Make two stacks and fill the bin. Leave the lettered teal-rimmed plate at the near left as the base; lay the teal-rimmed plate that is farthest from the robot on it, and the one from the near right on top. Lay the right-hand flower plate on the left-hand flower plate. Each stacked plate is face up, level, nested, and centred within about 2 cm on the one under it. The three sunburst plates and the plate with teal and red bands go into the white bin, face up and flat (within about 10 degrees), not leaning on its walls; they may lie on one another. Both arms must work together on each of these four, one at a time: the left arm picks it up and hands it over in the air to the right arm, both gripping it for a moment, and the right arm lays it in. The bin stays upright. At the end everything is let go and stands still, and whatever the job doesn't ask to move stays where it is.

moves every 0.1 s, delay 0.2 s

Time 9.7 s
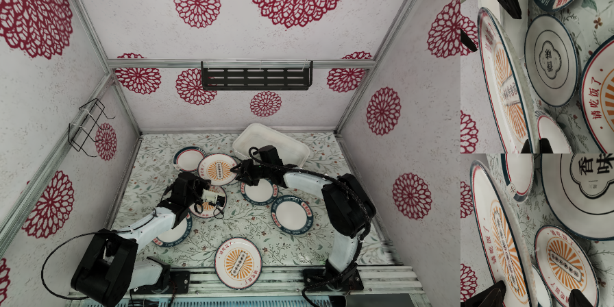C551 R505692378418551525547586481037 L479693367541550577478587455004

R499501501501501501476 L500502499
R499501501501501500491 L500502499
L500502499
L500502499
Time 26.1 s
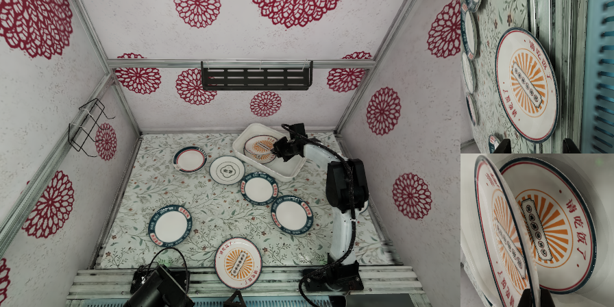C551 R551703419453573550546568444004 L508706268517561578499579439037

R505528500499503499507 L486491515509500509500
R505529499498503498507 L490491512508500507500
R506533497496503498500 L493492509506500505500
R506530496495503498500 L496493507505500504500
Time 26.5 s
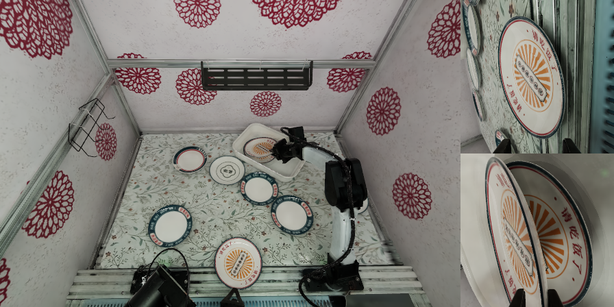C551 R551706420453571553546571446012 L505706271514558580495581442037

R506527495495503498500 L498495505503501502500
R506522494495503498500 L500496503
R506519494496503498500 L501498501
R506519494495503498500
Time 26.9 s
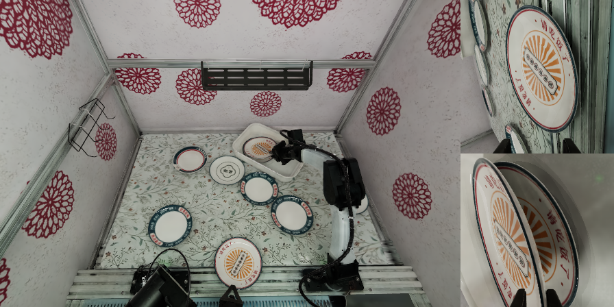C551 R551709420453570553546571446013 L504705272512555583492584446037

R506519493495503498500
R506519493495503498500
R506518493495503498500
R505514495496502498500
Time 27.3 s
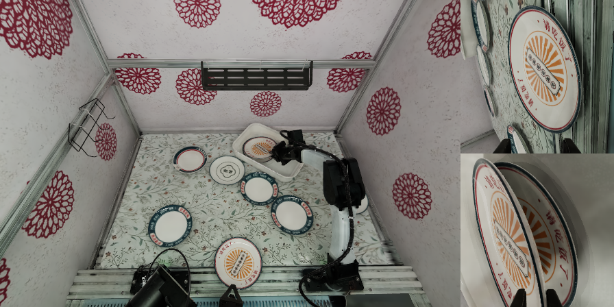C551 R551710420453571553545571446013 L504704272512555583492584446037

R503507497497501499500
R502502498
R501501498
R501501498
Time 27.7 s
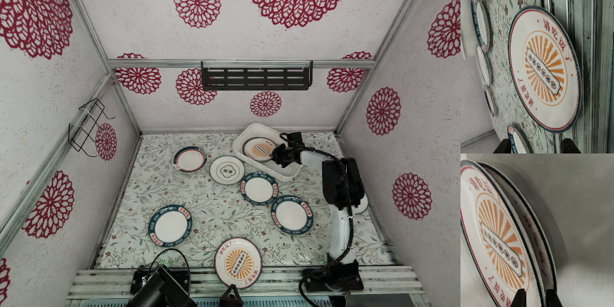C551 R552713419455572552545569444013 L504705273512555583491584446037

hold
hold
hold
hold
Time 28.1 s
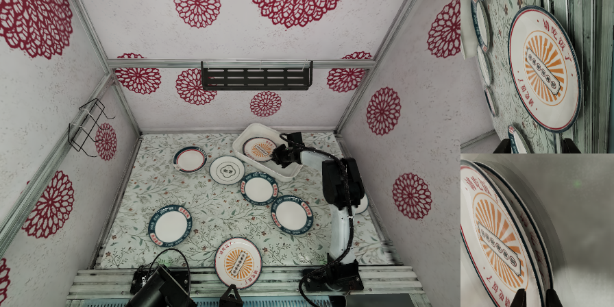C551 R552714418455573551546568442013 L504705273512555583491584446037

R499498501
R499498502
R499498502
R500498502
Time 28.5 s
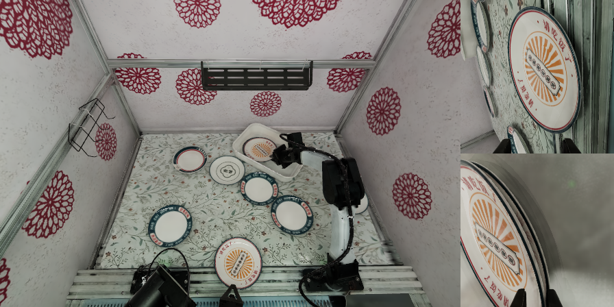C551 R552714418455574550546567442013 L504704272513555583492584446037

R502495499 L501509501
R504492496 L502518501
R509486490 L504532502
R514479483 L506543502
R512473482 L506540502
R508466485503499500500 L505531501
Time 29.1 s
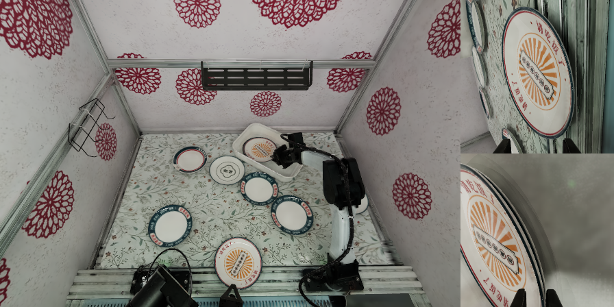C551 R555715417456575550545566440013 L504710273512556582493583445037

R501454489503498500500 L507518506
R498448489502497500500 L506512513
R495436480502493500509 L506510520
R492422474504490502509 L506507522
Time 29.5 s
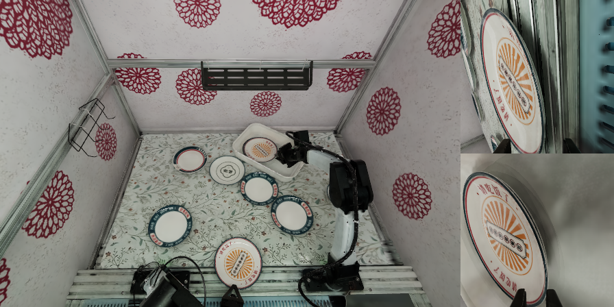C551 R558706415457574551544567440013 L505717275512556582493583444037

R486423451505481504517 L507504514
R481430433506474506513 L507504506
R477453415506467507519 L506503500500502499495
R474476405504463508512 L505502498500501499495
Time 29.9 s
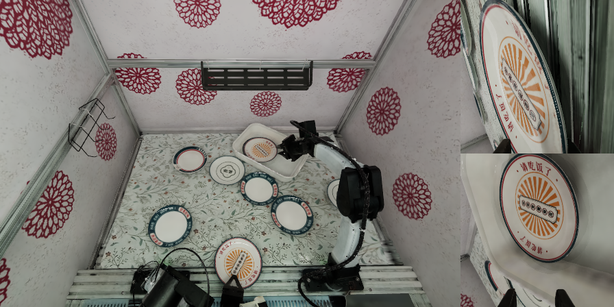C551 R555684407449570550549572450033 L505719282510555583492584446037

R472493401503461509519 L503502498500501499475
R471497402504460511513 L503501498500501499478
R471495404505460512513 L502500499500501500477
R471491405506460513506 L502499499500501500488
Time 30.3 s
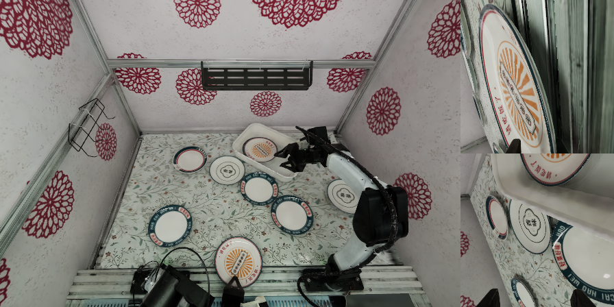C551 R550679380430564531557576469057 L506719282512555583492583445011

R474489417505464513500 L500489505
R477491425503468512500 L499478511
R482494445502477510500 L496467531502500500500
R486497458501484508500 L492461548504500500496
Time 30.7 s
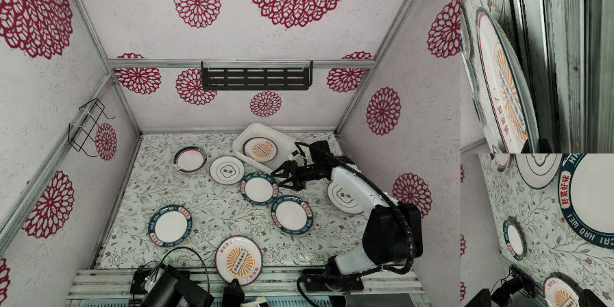C551 R544678358418556508556583491063 L507718282512556582492583444004

R485502471501490506500 L488459566507501502496
R483506479501493505500 L491459573508503502496
R482507485501495504500 L495460574508505501496
R483506490501497504500 L500460572509507500496
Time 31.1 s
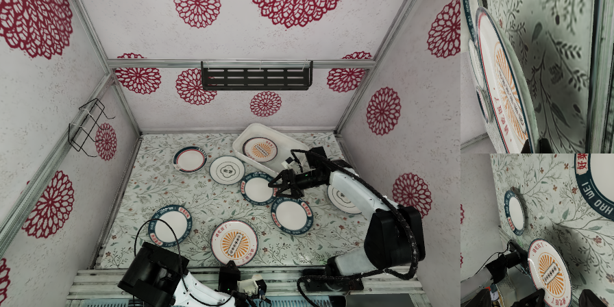C551 R540680350416554499554584497063 L501707300508557582496582443004

R488501493501498504500 L504465561509508501496
R493499494500499503500 L509468552509508501496
R496498493500499503500 L514476534508508501496
R497498492500499503500 L515482521506507499496
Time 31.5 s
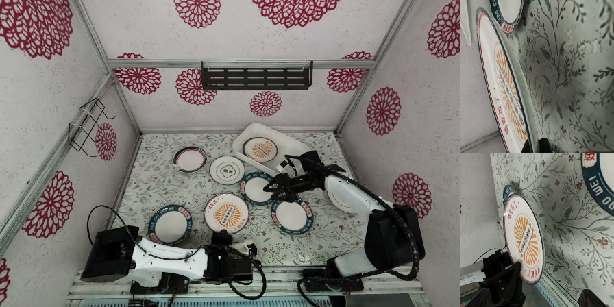C551 R537682350415553498553585498063 L495697322506554584495584446004

R497499491499498502500 L515488509504506498496
R497498490499498502500 L513491505503504496496
R497496491500498502500 L511492503502502494496
R498496492 L510493502502501493496
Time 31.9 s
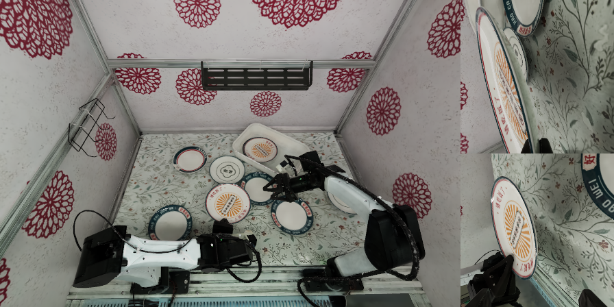C551 R537683350415552498552585498063 L496695327508552585488585449004

R498497495 L510493502501501493496
R499498498 L510493502501500493496
L509493502501500493496
L507495501501500494496
